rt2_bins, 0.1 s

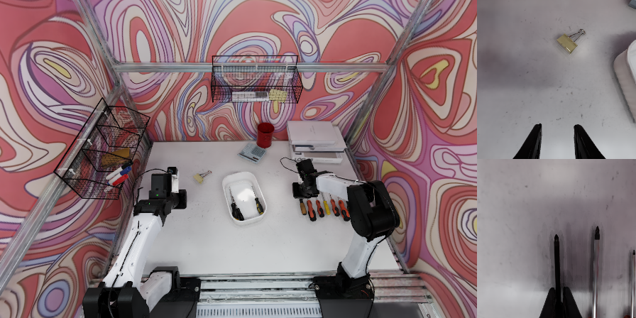R 382 -226 22, 32 -2 -95, -2 -100 1, 7. L 296 296 164, 63 -1 -78, -1 -100 1, 31. Camera -129 68 898, 64 -1 -77, -1 -100 0

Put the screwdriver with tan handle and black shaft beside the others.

0 127 128 130 128 128 128 193 128 128 128 128 128 128 171
